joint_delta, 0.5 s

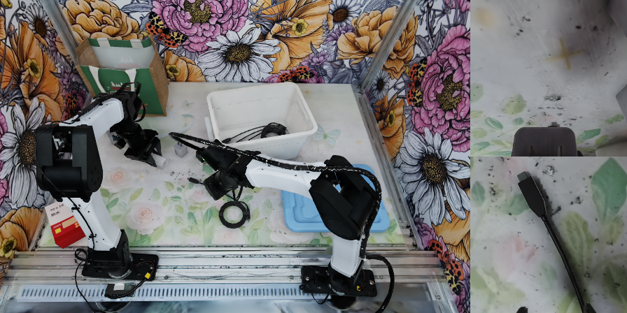R joints 55 109 73 -29 -2 11, 243 66 54, 23 37 -90, 72 -69 -10, 34. L joints 3 105 77 -67 20 -69, 312 260 81, -7 -36 -93, 95 -30 5, 34. Camera -162 -7 844, 55 2 -83, 6 -100 2

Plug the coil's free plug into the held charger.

R463485454640401283501 L500500500500500500466
